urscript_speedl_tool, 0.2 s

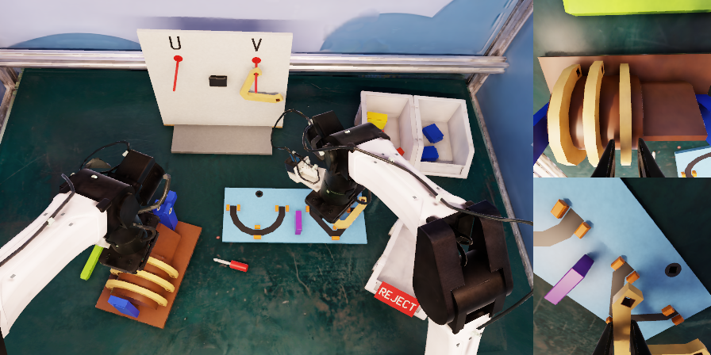R 153 802 361, 1 100 -1, 70 0 72, 13. L -202 774 256, 0 100 0, 28 0 96, 21. Camera 859, 3 88 48, 100 -3 0

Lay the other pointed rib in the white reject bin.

speedl(in_tool([-0.091, 0.061, -0.102, 0.13, 0.01, -0.70]), a=5) # right
rq_move(255) # right
speedl(in_tool([-0.001, 0.003, -0.005, 0.00, 0.00, 0.00]), a=5) # left
rq_move(201) # left
